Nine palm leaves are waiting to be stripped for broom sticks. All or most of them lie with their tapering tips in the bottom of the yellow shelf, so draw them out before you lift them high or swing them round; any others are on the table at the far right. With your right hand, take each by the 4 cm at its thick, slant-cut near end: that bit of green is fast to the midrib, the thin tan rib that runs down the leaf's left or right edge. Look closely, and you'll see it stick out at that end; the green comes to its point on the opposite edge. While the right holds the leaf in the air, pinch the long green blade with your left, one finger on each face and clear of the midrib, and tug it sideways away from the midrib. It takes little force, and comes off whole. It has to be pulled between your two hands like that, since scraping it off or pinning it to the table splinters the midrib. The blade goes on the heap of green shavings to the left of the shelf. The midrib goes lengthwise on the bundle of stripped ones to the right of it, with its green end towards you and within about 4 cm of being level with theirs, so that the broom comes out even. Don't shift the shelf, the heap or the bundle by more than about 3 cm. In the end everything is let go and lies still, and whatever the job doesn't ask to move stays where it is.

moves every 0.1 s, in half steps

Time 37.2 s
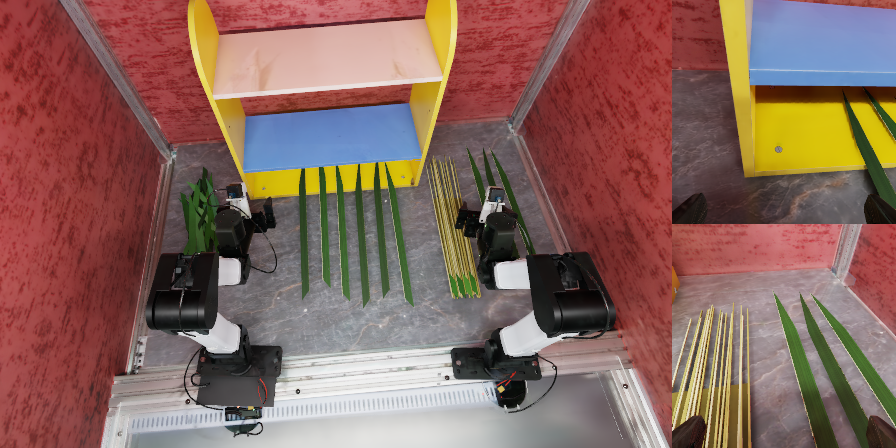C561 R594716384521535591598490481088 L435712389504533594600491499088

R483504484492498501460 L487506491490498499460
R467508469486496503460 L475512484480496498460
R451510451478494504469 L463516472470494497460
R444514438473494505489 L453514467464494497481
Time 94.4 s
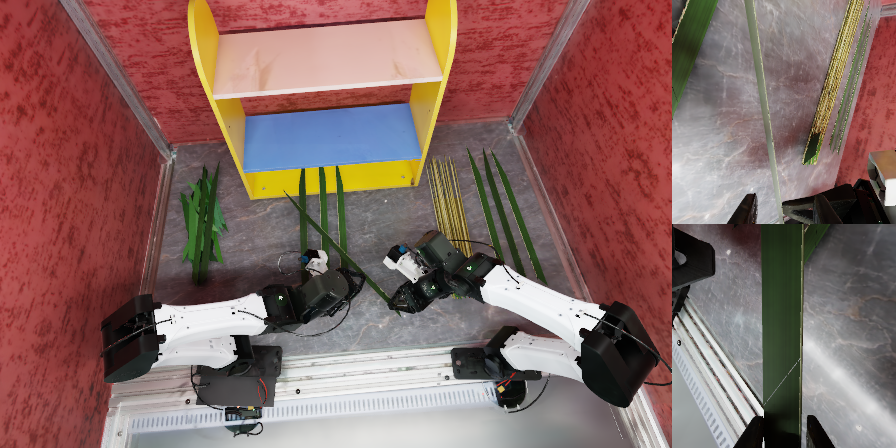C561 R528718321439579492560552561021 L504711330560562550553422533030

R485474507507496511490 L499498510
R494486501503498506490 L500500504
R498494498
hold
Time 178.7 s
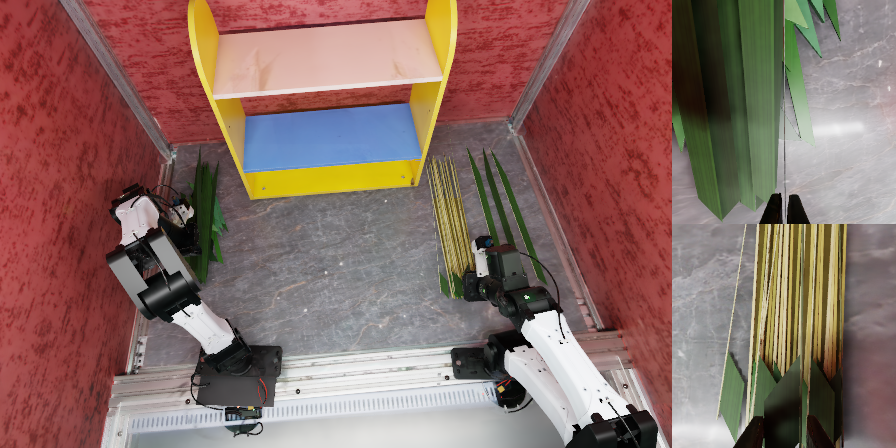C561 R579724337494586550600503508021 L401722356522597503597477511002

R508496501493510489490 L491510491497510492499
R506496503495508489490 L493510491497508492499
R504496500495506489490 L493510491497506492499
R504498500493506489490 L495510489495506491499
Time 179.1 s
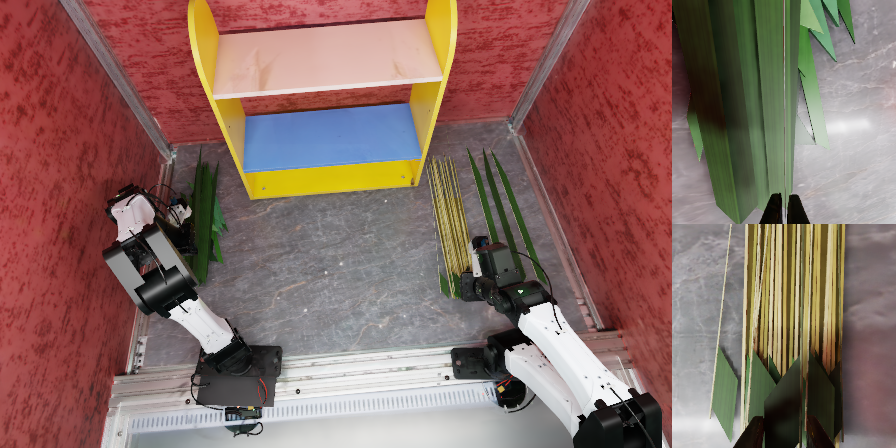C561 R579726336498589546600498506021 L398723357522598503597478507002

R504496502493506491490 L495510489495504491499
R506492503497506494490 L501508488495504491499
R506488505500506496490 L507506487495502489499
R504486504 L512504485497502490499
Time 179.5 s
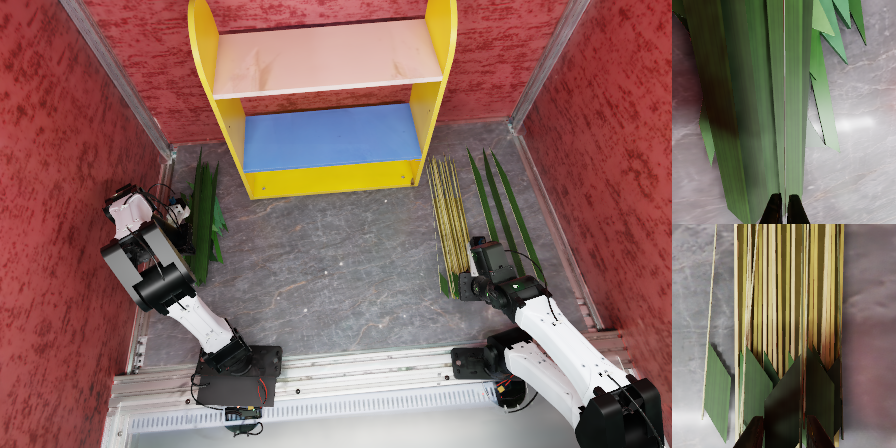C561 R579727335502591542600496505021 L396724357521598502597478506002

R504486504 L512504485497500490499
R504486504 L512504485497500490499
R504488504 L513504485495500489499
R502492502 L513504487495500489499
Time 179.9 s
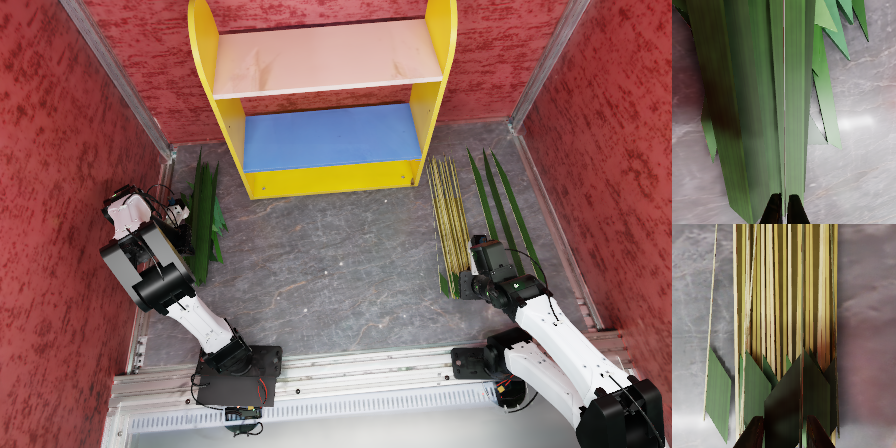C561 R580726336503590543600495504021 L395724357522598502597478505002

R500496500 L515504489497500492499
L511502495499498494499
L508500497
L506502497
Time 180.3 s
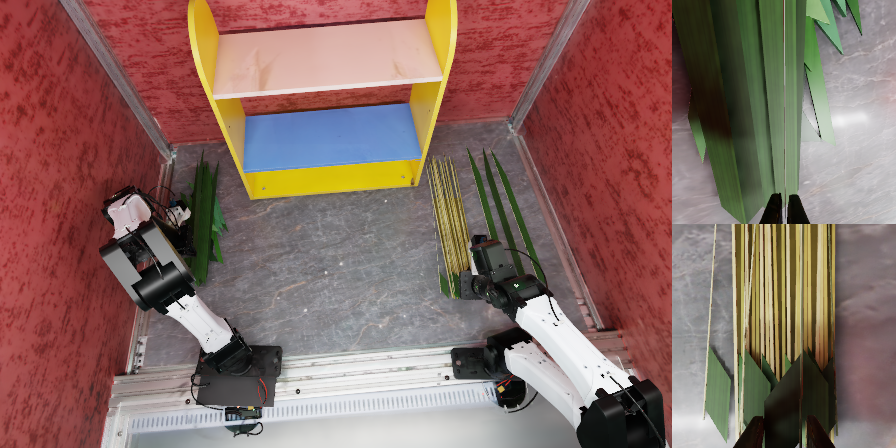C561 R580726336503590543600495503021 L397724356525597500597475506002

L504502496
hold
hold
hold
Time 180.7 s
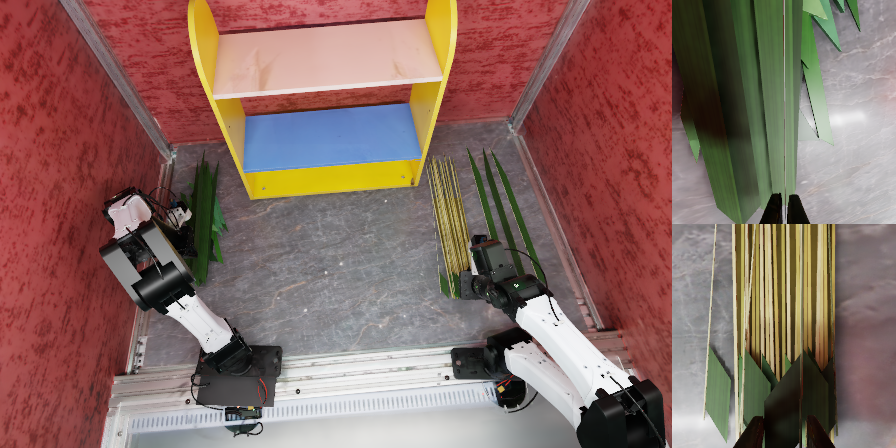C561 R580726336503590543600495503021 L397725355526597500596474506002

hold
R500508500488500499490 L498506502498500500499
R500518498478500500490 L498514500494500499499
R500522498474498499490 L498518500492500499499
R501528492474498499490 L498520500490500499499
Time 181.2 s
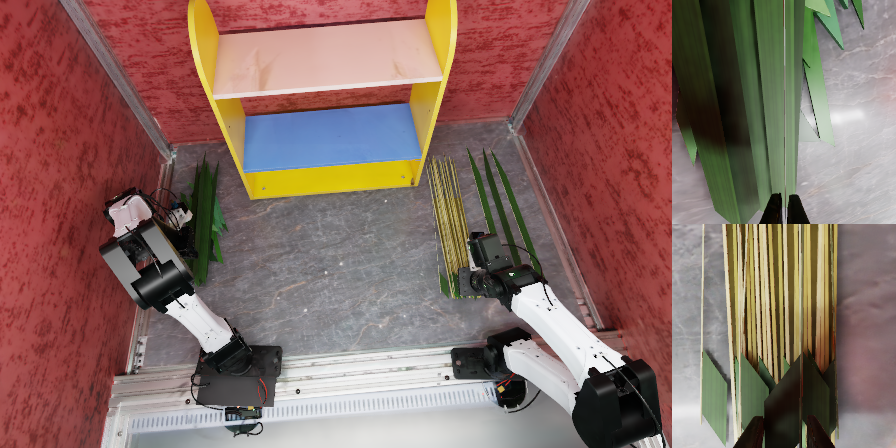C561 R580727337505594535600494502021 L398726355527596498596473507002

R497518490484496500518 L498514502492500501529
R497508494492496503518 L496508504494500503529
R499506494494496501515 L494502503496502504520
R499506494494496501500 L494502503
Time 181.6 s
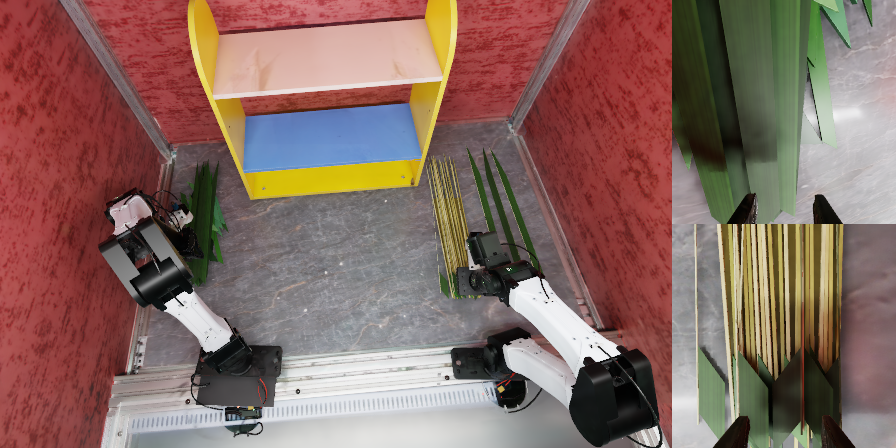C561 R580728337504595532600494502037 L398727355528596497596472508030

R499506494494496501500 L494502503
R499508494494496501500 L494502503
R499498494 L494482503
R499488494 L496464504
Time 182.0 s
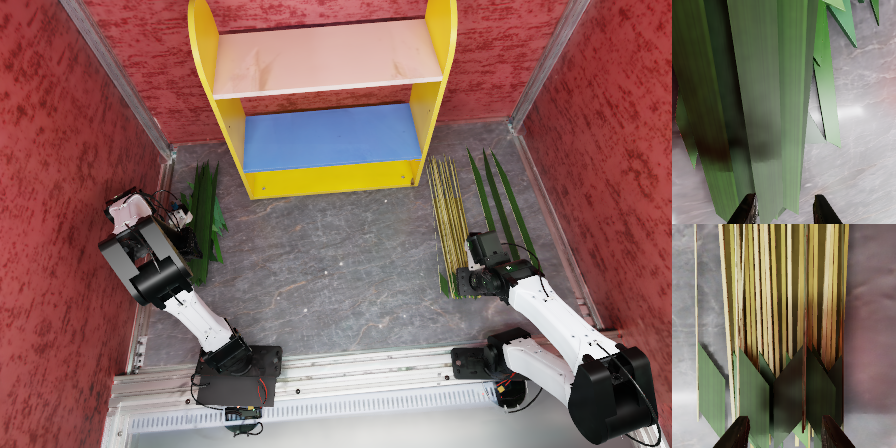C561 R579728336504595530600495504037 L397727355527596496596473508030

R500480498 L498456502
R500480498 L502458498
R502484496 L505462494
R503488494 L505464494
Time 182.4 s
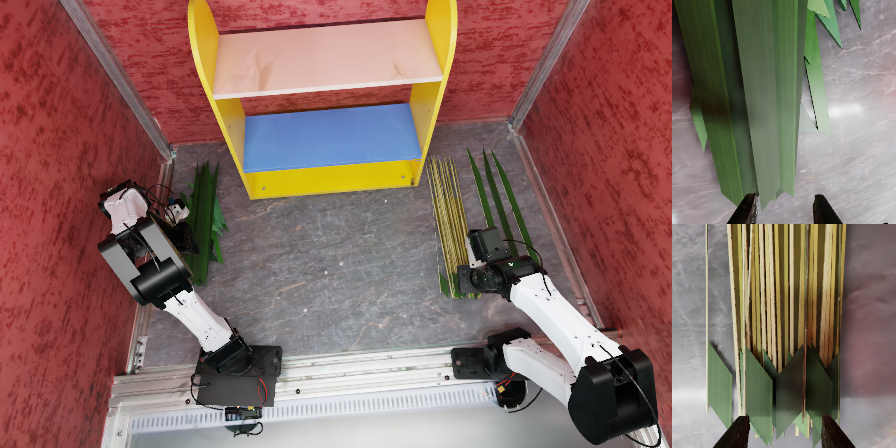C561 R579726336503595530600495504037 L396722356527596495596473508030

R503488494 L504466496
R500488496 L504466496
R500488498 L502466496
R500488498 L502464498
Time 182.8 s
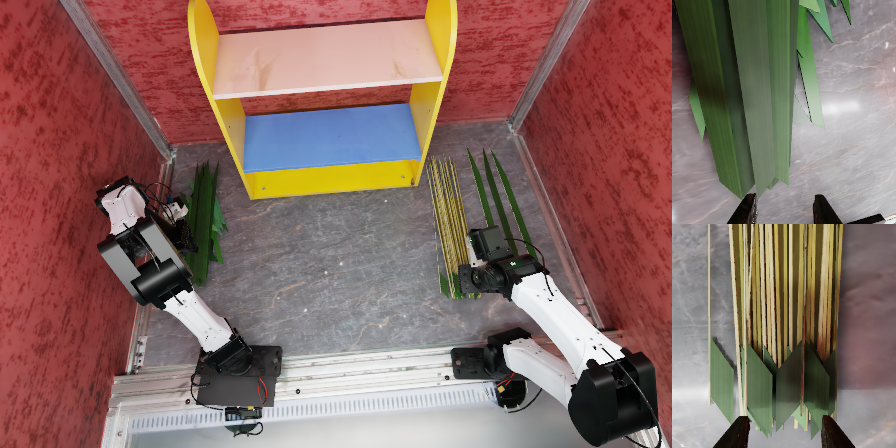C561 R579724336503596529600495504037 L397720355528596494596473508030

R500492498 L502468500504500504500
R500494498 L502474498506500505500
R500496500 L502478498506500505500
R500496500 L502480500506500505500
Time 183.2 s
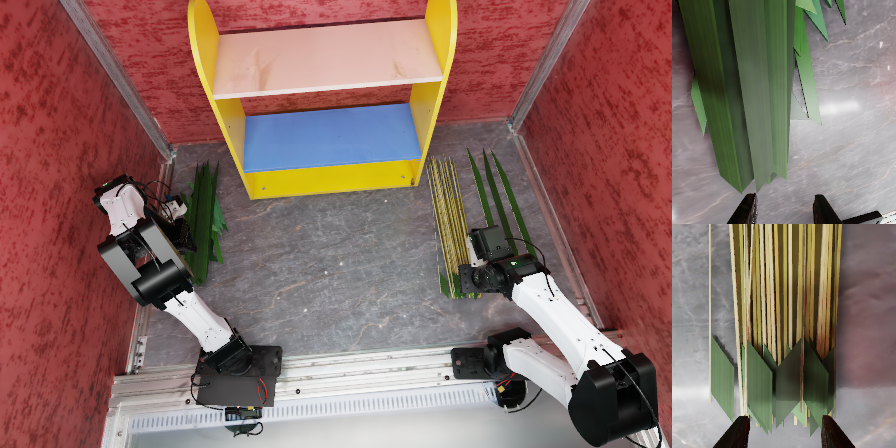C561 R579724336504596529600495504037 L397718355528596494596473508030

R500496500 L502484500
L502484500
L502486500
L502492498
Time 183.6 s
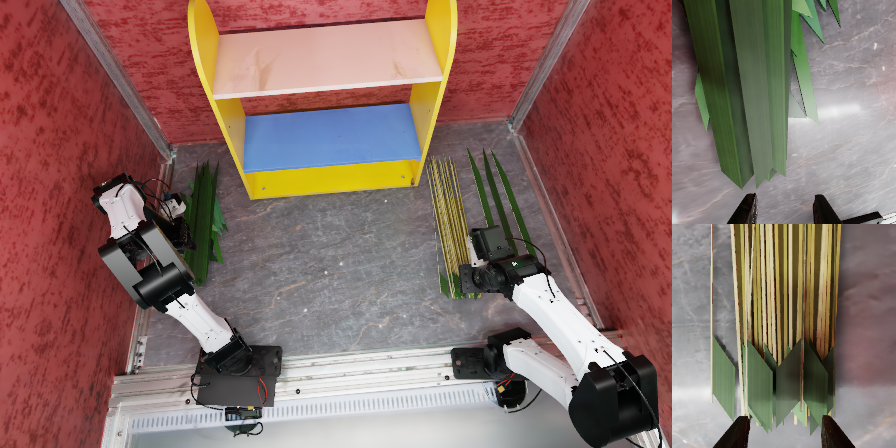C561 R579723336503596529600495504037 L397716355526596496596474508030

hold
hold
hold
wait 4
R478502520502502500484
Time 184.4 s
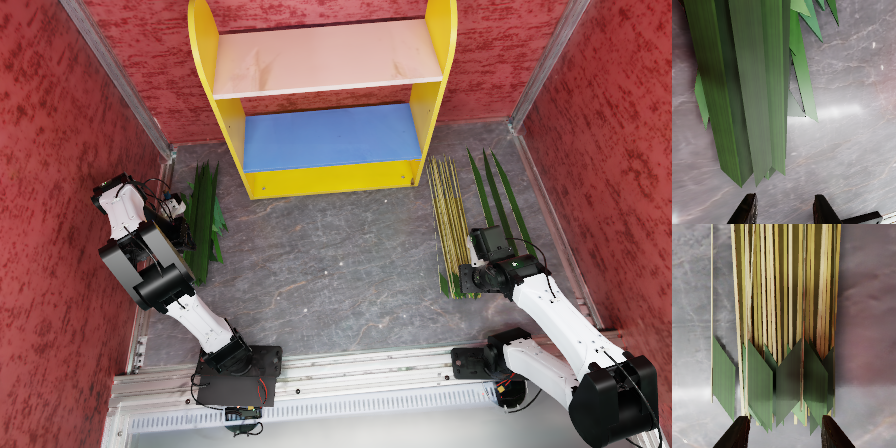C561 R579723336503596529600495504033 L397715355526596496596474508030

R456504540502504500484
R443504553504506500492
R459500548506510501500
R467500545510514501500
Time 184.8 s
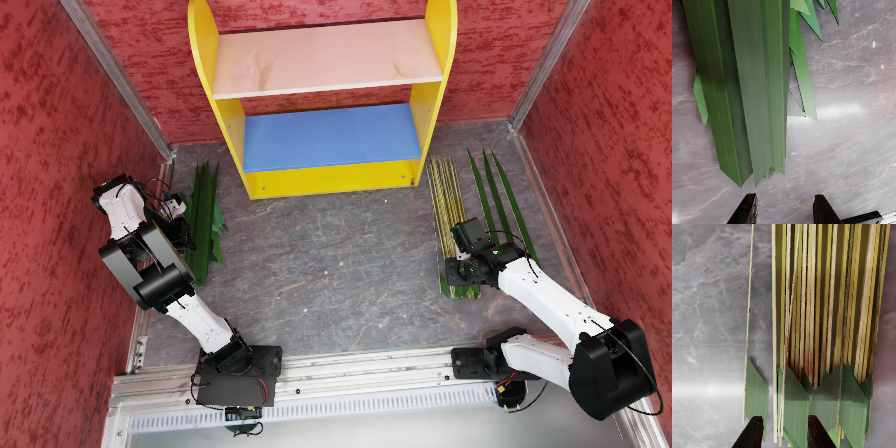C561 R572724341503596528600495506022 L397716355526596496596474508030

R472504541508514499500
R470510537506510499500
R477510534506510499500
R481506532508510501500
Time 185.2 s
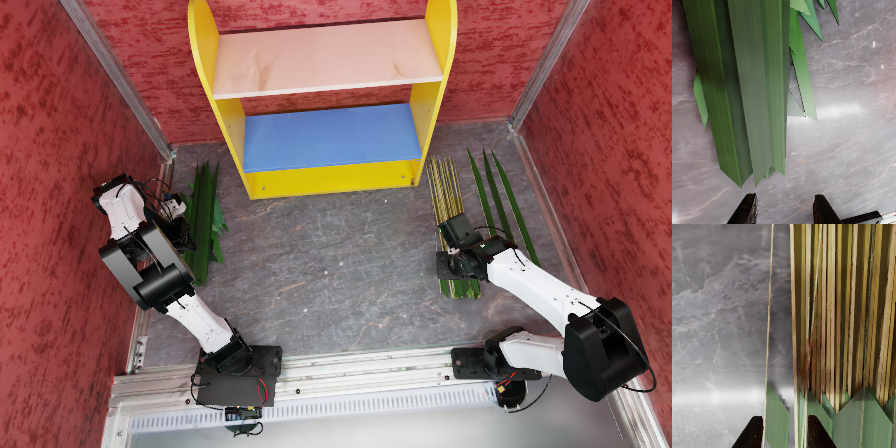C561 R568725345504596528600495503022 L397716355526596496596474508030

R483504528506508499500
R484506525506508499500
R486506523506508499500
R486508521504508498500
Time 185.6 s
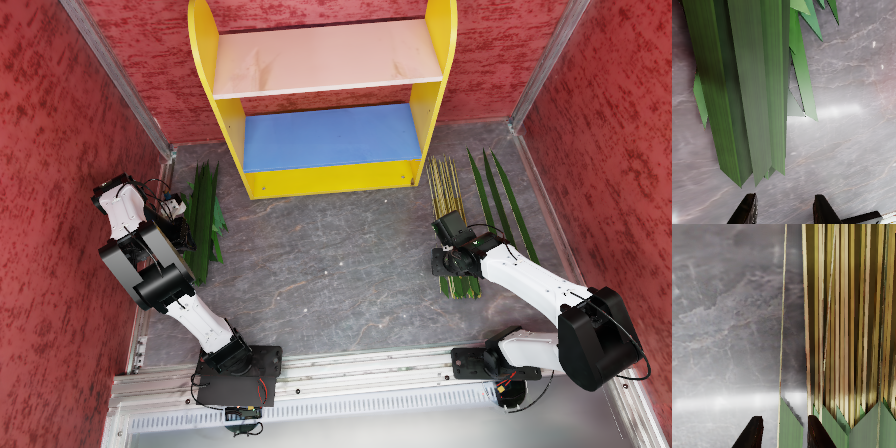C561 R565726347504596529600495502022 L397716355526596496596474508030

R488506521504506498500
R490504517504506498500
R497504514504504498500
R499504510504504498500
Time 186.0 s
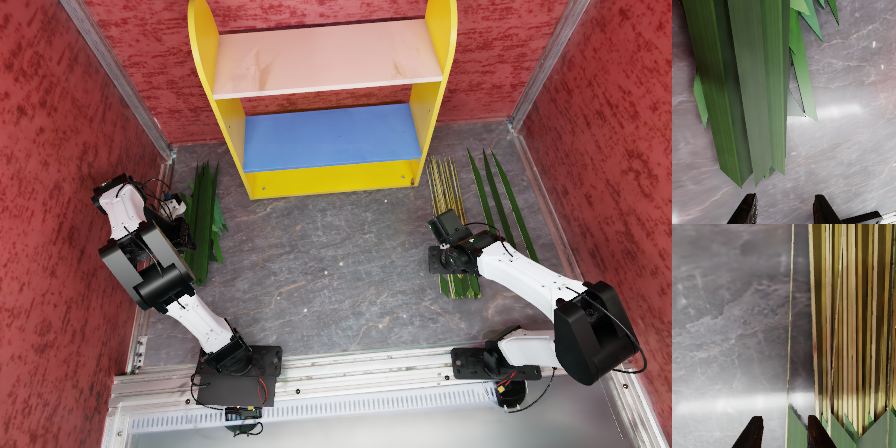C561 R564726349504595530600495501022 L397716355526596496596474508030

R499504508
R499504508
R501504508
R501504506
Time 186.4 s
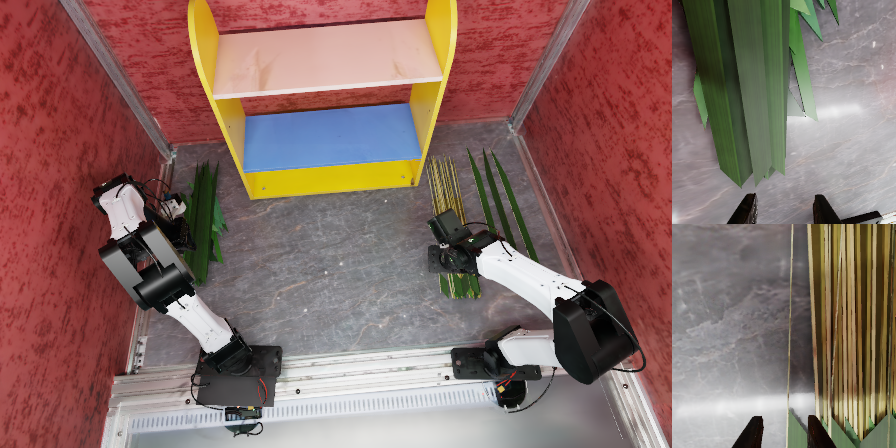C561 R564726349505595531600495500022 L397716355526596496596474508030

R500504504
hold
hold
hold
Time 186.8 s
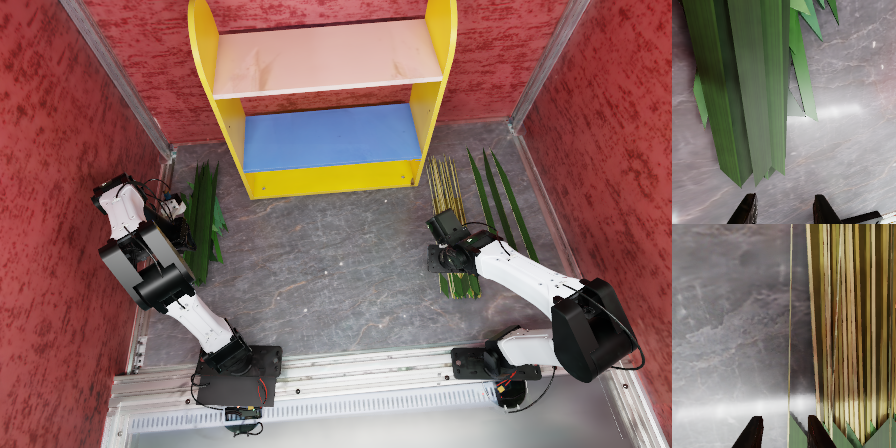C561 R564727350505595532600495499022 L397716355526596496596474508030

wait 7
R502516498
R502528500498502500500
R502538500
R502536500
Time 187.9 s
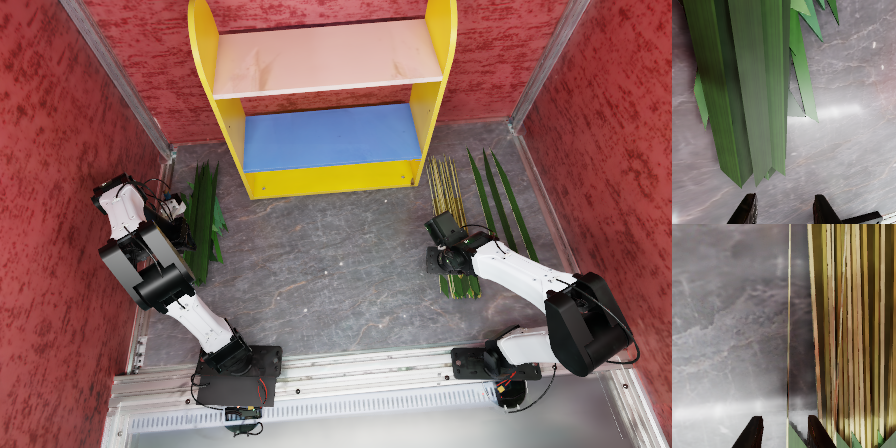C561 R564730350506595530600494499022 L397716355526596496596474508030

R500528504
R500520504
R500518502
R502518498
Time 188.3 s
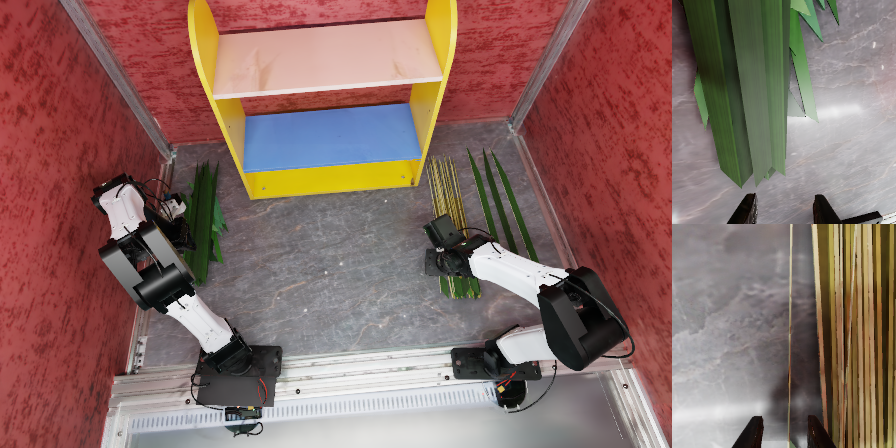C561 R564733350506595531600494499022 L397716355526596496596474508030

R502520496
R502520496
R502514498
R500508498
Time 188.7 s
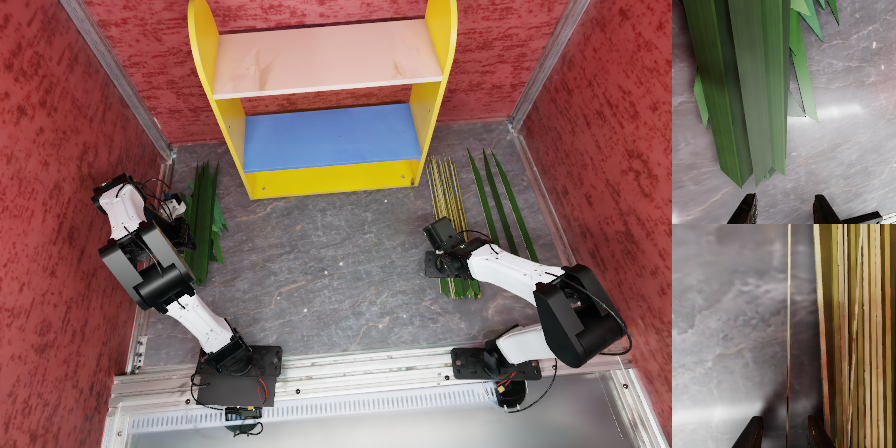C561 R564736350506595531600494498022 L397716355526596496596474508030

R500506498
R502506496
R503506494
R503506494
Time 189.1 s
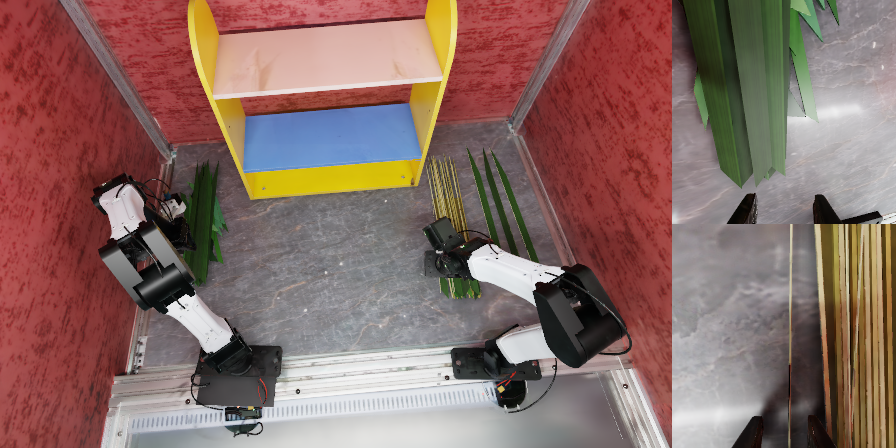C561 R564736350506595532600495498022 L397716355526596496596474508030

R503506494
R503504494
R503504494
R503504492
R505504492
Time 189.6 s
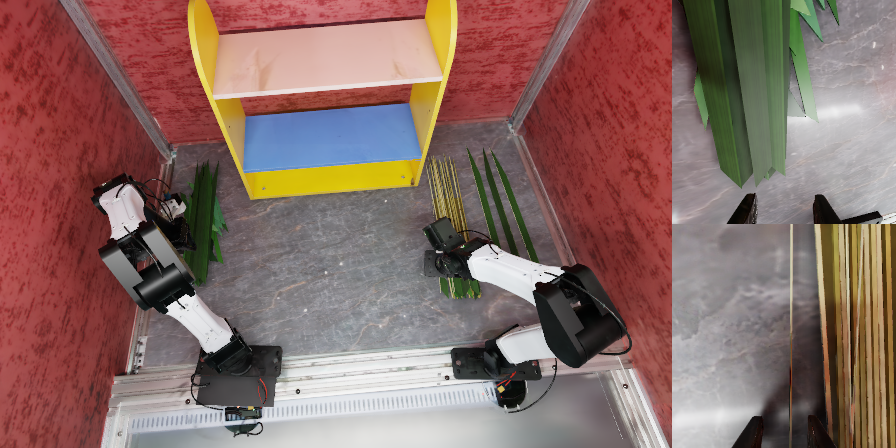C561 R564736350505595532600495498022 L397716355526596496596474508030

R503504492498500498489
R503504492498500498489
R503504492498500498494
R505504492
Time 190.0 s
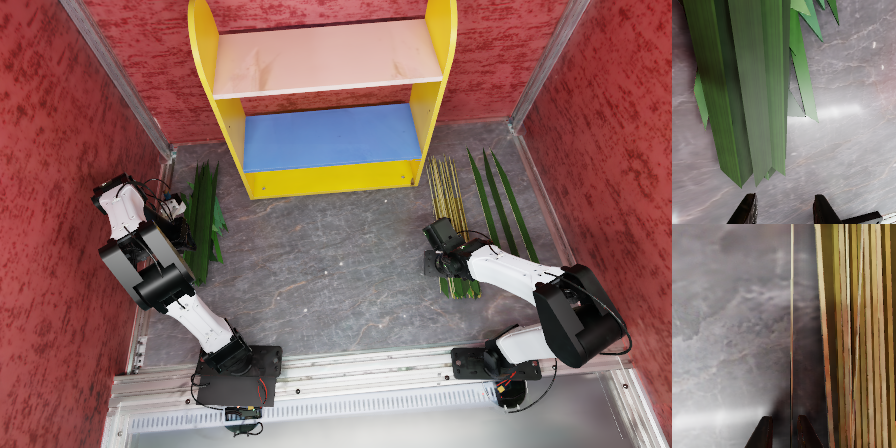C561 R563736351506594533600495498011 L397716355526596496596474508030

R505504492
R505506492
R505504492496500500488
R505504492496500500488
R505506490
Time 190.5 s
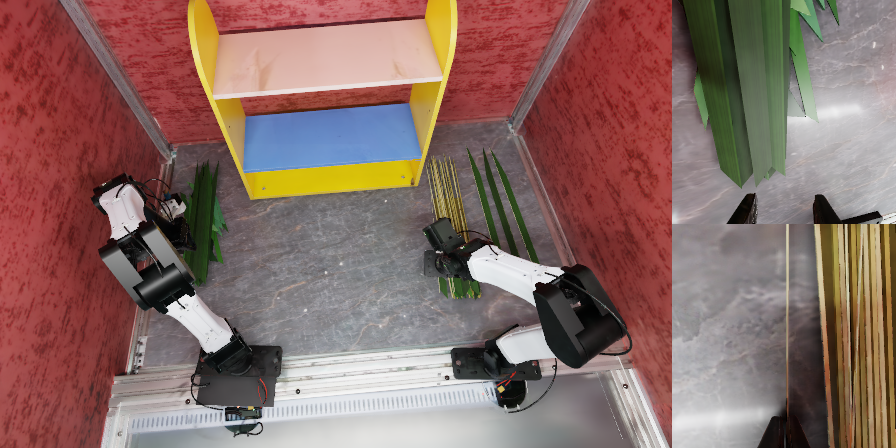C561 R564736351506594533600495498001 L397716355526596496596474508030

R503504490
R503504490
R503506490
R505480492506500499499
R505456492516500498499
R529436495520496498499
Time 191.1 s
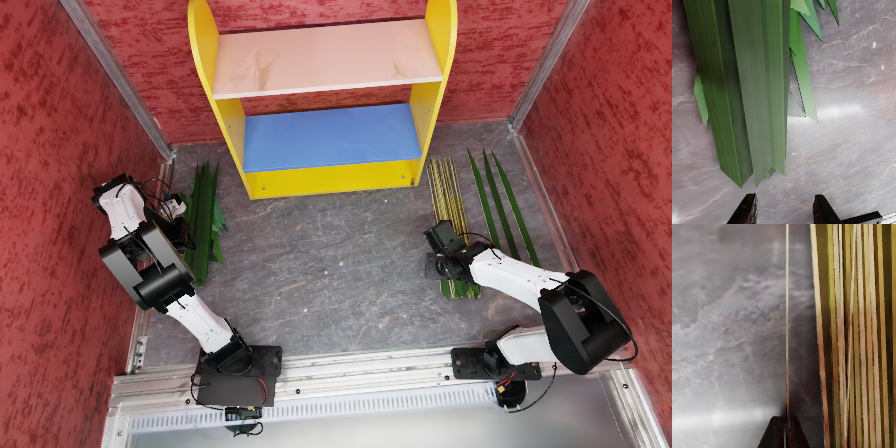C561 R564734349506593535600495498001 L397716355526596496596474508030

R548420507526494499499
R559442510516494498499
R556470505507492495499
R540492500499488494499
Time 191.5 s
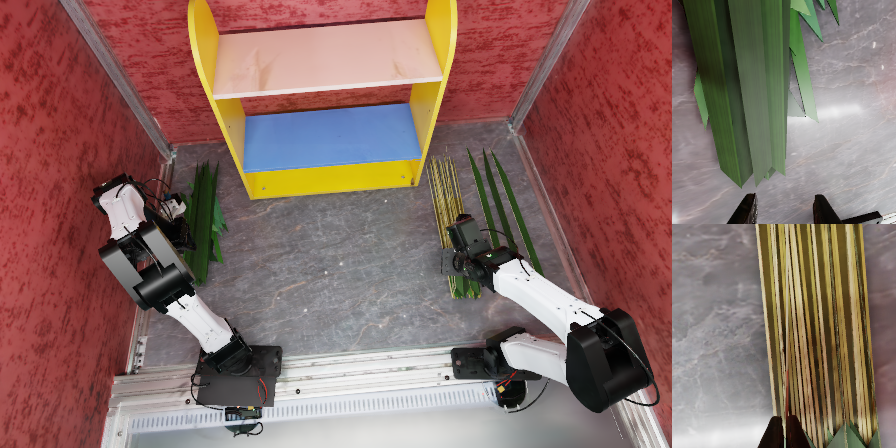C561 R573726350506590543600495496001 L397716355526596496596474508030

R524496498498486498499
R514490501500486500499
R512486505504488502499
R509486507504490502499
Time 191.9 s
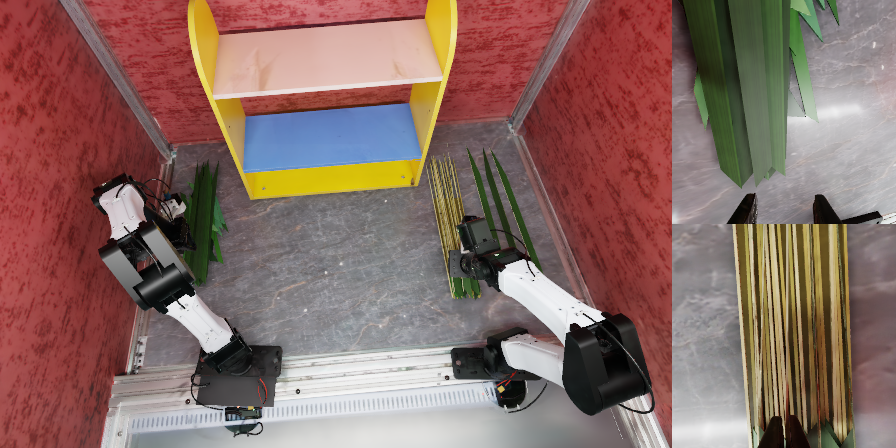C561 R576727349506591541600494498001 L397716355526596496596474508030

R511486507504490502499
R509484507504490502499
R505484507504490502499
R499484506504492500499
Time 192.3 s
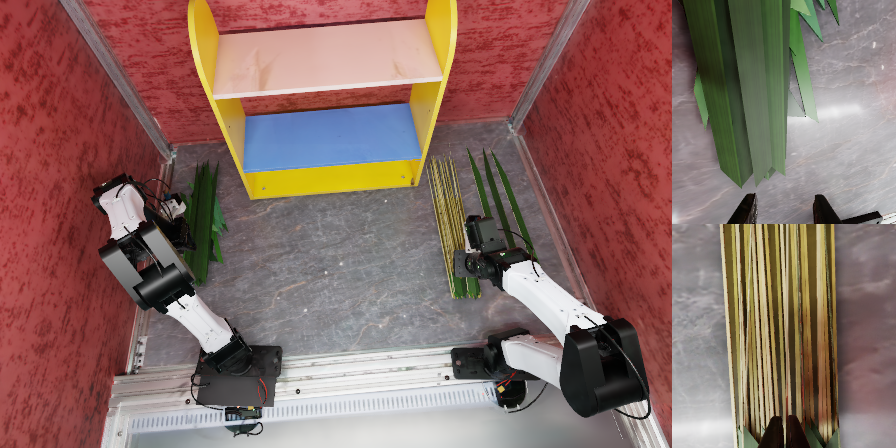C561 R579727349505591540600494500001 L397716355526596496596474508030

R495486506504492500499
R495486508506494503499
R495486508506494503499
R495484508506494503499
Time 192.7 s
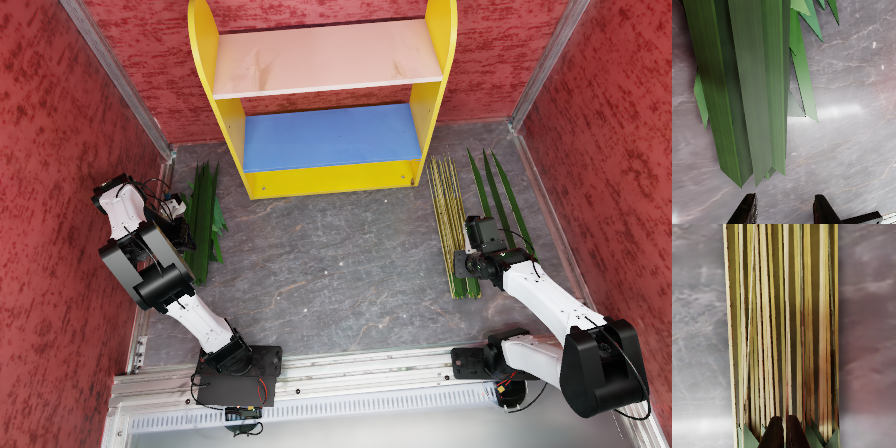C561 R579727349505592540600494501001 L397716355526596496596474508030

R497486508506496501499
R497488508
R497492506
R497494506
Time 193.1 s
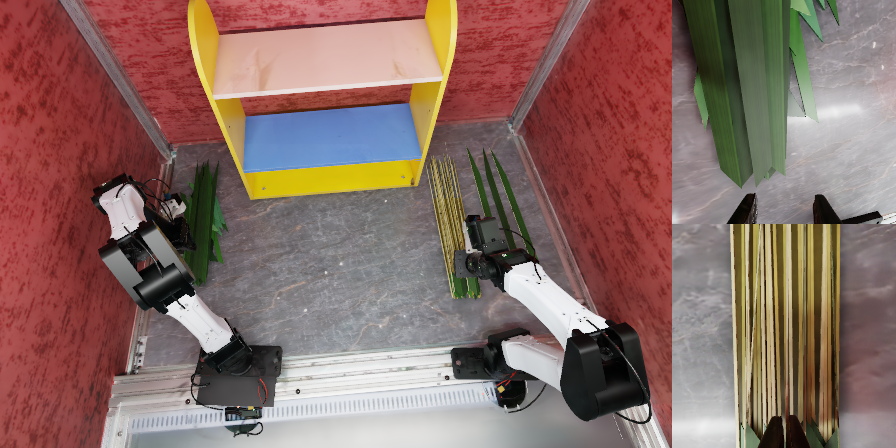C561 R579726349504591541600494503001 L397716355526596496596474508030

R499494506
R499494506
R499494506
R499494506
R499494506
R500496504
hold
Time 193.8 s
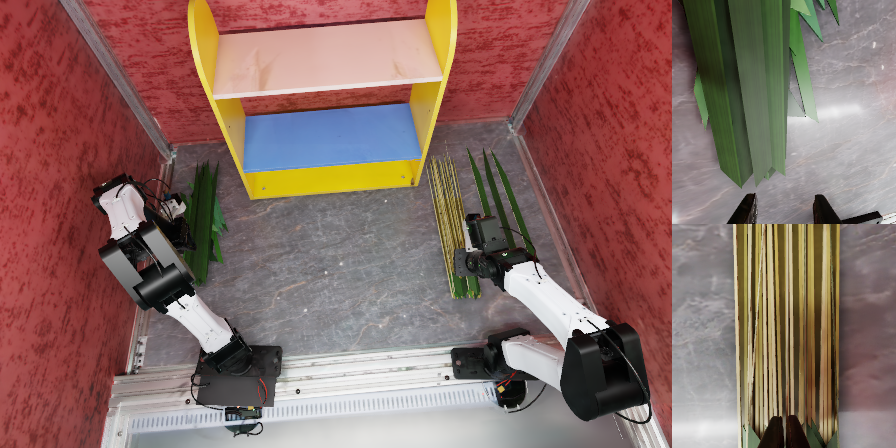C561 R579725350504591542600495503001 L397716355526596496596474508030

hold
hold
R498512500490500501499
R494522497482502500499
R492528495478500500499
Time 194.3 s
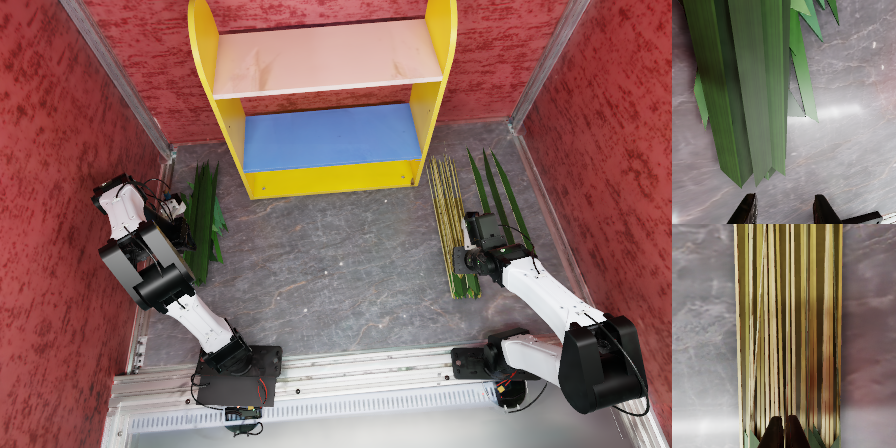C561 R578726351504592540600494503001 L397716355526596496596474508030

R493530489476502500499
R495522487482502500514
R497514488488502501513
R497512488492502503510
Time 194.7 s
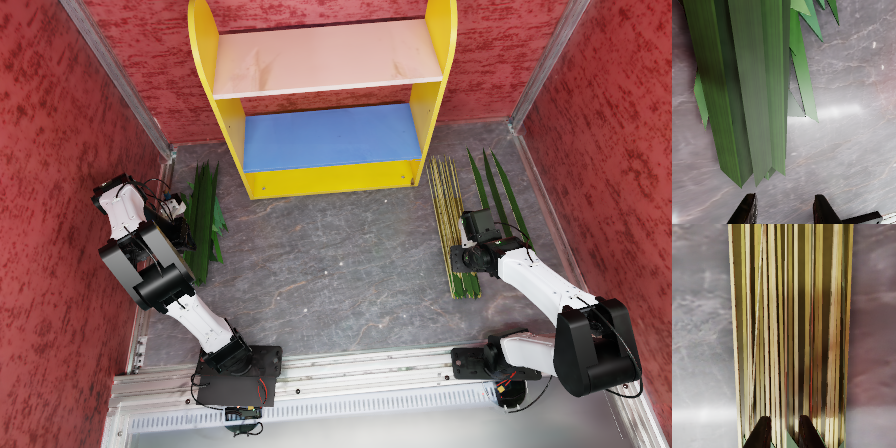C561 R578728351505594534600494504013 L397716355526596496596474508030

R499510488492502503500
R499510488492502501500
R499510488494502501500
R499484490494502501524
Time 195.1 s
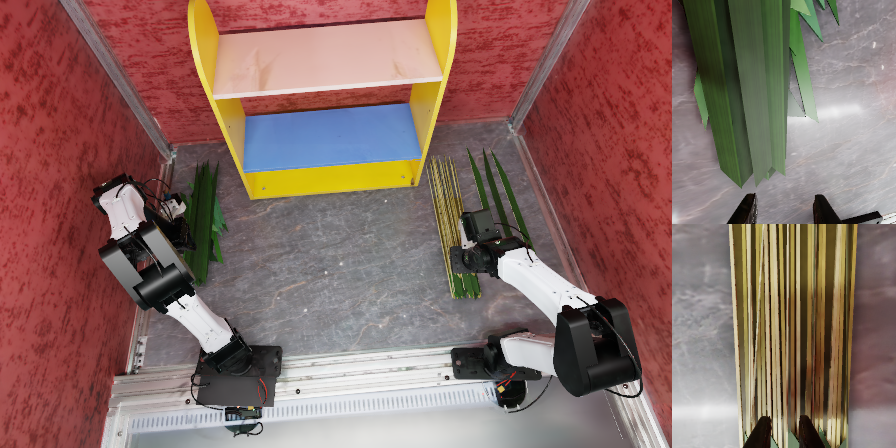C561 R578728351504594533600494504013 L397716355526596496596474508030

R501456492496502502524
R500456496498502500513
R500470496
R503494488
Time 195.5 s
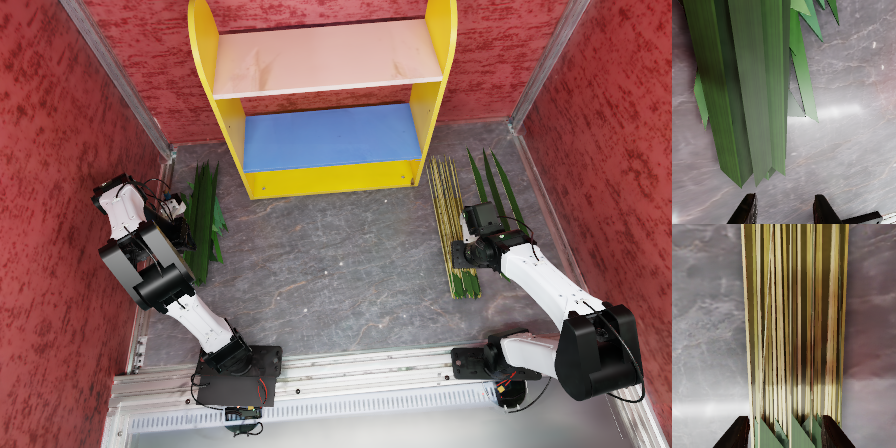C561 R577723351503595533600495504037 L397716355526596496596474508030

R505502488
R503500492
R502500496
hold
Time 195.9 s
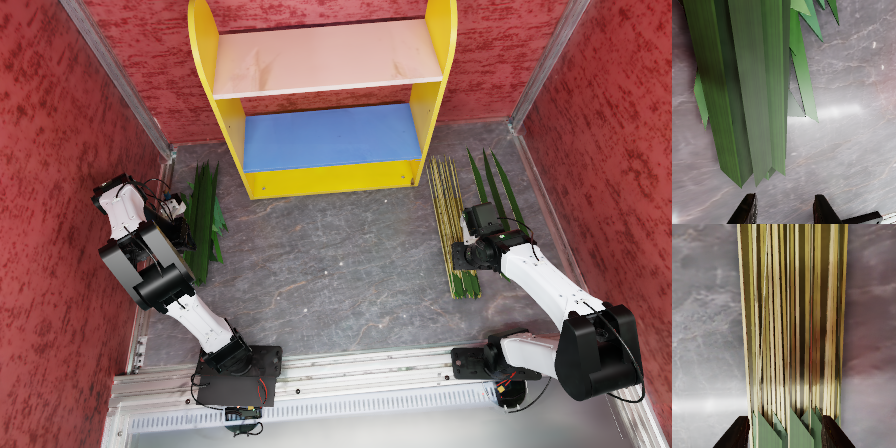C561 R577723350504595531600495503037 L397716355526596496596474508030

hold
hold
hold
hold
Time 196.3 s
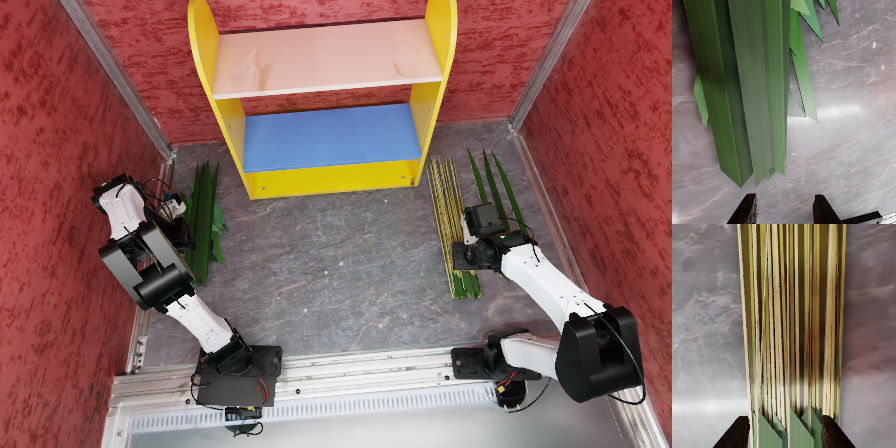C561 R577723350504595532600495503037 L397716355526596496596474508030

R502502498
hold
R528502499
R556502501
R580502502
R582502500498490502500
